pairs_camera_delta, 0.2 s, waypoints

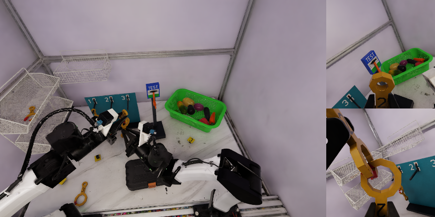R -152 93 623, -70 -65 30, 54 -22 81, 12. L -149 31 557, 64 -55 54, 70 71 -9, 12. Camera 822, -1 -70 -72

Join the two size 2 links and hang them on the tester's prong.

R: position x=+4 y=-7 z=-6 rotation rx=+12.9 ry=+3.6 rz=-5.1 grip=-12 | L: position x=-6 y=-10 z=-6 rotation rx=-8.8 ry=+8.4 rz=-7.2 grip=-12
